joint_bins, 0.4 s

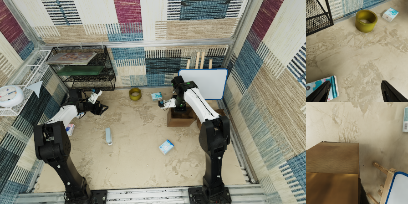R joints 16 115 109 -69 -1 -74, 427 -180 143, 22 8 -97, 98 -1 22, 3. L joints 9 110 81 -22 36 31, 494 281 123, 57 -50 -65, -60 -80 8, 75. Camera -108 -48 901, 62 1 -79, -2 -100 -3

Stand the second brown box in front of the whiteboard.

127 156 147 119 129 129 0 136 148 160 106 91 119 248
